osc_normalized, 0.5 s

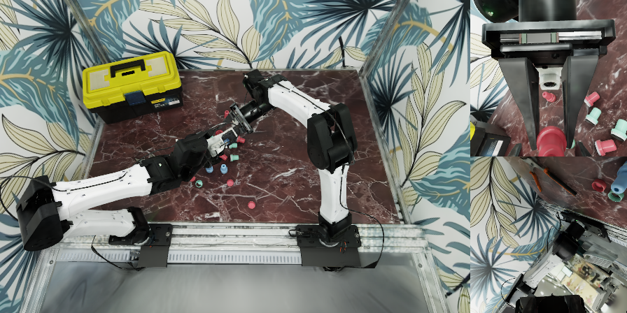R 287 39 187, -41 83 -38, -57 -56 -60, 24. L 260 50 206, 82 -40 -41, -57 -54 -62, 38. Camera -159 -24 879, 46 2 -89, 1 -100 -2

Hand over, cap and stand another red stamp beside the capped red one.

[0.000, 0.000, 0.000, 0.000, 0.000, 0.000, 0.03, -0.001, -0.003, 0.003, -0.003, 0.003, -0.005, 1.00]
